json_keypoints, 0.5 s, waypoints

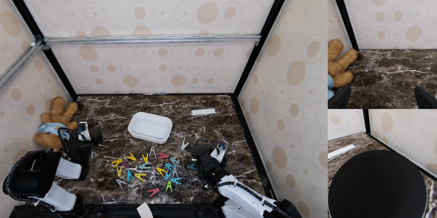R 243 -334 116, 72 -59 -38, -63 -78 2, 45. L 369 322 138, 98 13 -13, 12 -99 -9, 92. Camera -123 -63 883, 64 0 -77, -1 -100 0
{"right": {"points": [156.7, -263.0, 161.5, 263.0, -308.5, 116.0, 222.0, -359.0, 117.0]}, "left": {"points": [251.0, 306.3, 153.8, 375.7, 266.2, 133.6, 362.3, 377.4, 143.3]}}

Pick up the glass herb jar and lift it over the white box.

{"right": {"points": [178.3, -227.8, 178.5, 289.2, -240.7, 133.6, 285.2, -260.3, 133.6]}, "left": {"points": [249.8, 306.8, 156.1, 372.3, 261.0, 134.9, 364.2, 372.7, 144.6]}}
